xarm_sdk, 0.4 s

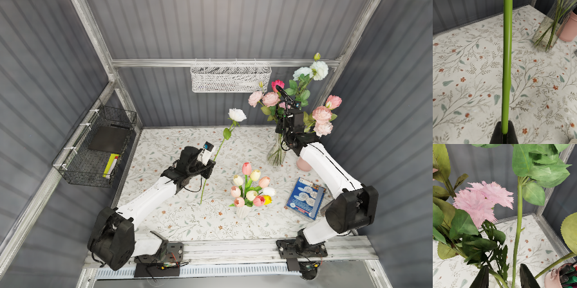R 473 -285 314, 86 -31 -40, -33 -94 1, 30. L 328 69 197, 57 -61 -54, -67 -73 12, 2. Camera -122 65 891, 63 -2 -78, -3 -100 0
right.set_servo_cartesian([473.2, -284.5, 313.7, 179.0, -66.1, -18.6])
right.set_gripper_position(273)
left.set_servo_cartesian([327.9, 69.4, 197.1, 167.9, -56.4, -32.6])
left.set_gripper_position(19)

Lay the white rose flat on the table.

right.set_servo_cartesian([477.2, -296.5, 307.7, 176.0, -64.9, -18.7])
right.set_gripper_position(278)
left.set_servo_cartesian([296.7, 183.0, 134.7, 177.1, -32.8, -20.8])
left.set_gripper_position(0)
